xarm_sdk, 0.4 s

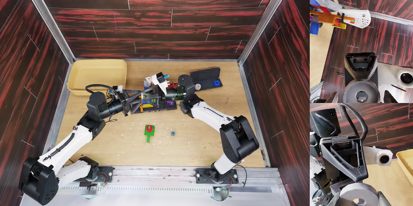R 285 45 288, -8 100 -1, 96 8 -25, 43. L 281 66 286, 49 -87 -9, 23 3 97, 55. Camera -137 -15 981, 49 2 -87, 2 -100 -1
right.set_servo_cartesian([284.8, 45.4, 287.7, -92.3, -75.2, 6.8])
right.set_gripper_position(382)
left.set_servo_cartesian([281.2, 66.4, 286.1, 95.6, 12.4, 30.7])
left.set_gripper_position(494)

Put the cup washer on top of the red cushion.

right.set_gripper_position(0)
left.set_servo_cartesian([258.0, 88.6, 270.1, 101.3, 13.9, 34.0])
left.set_gripper_position(479)
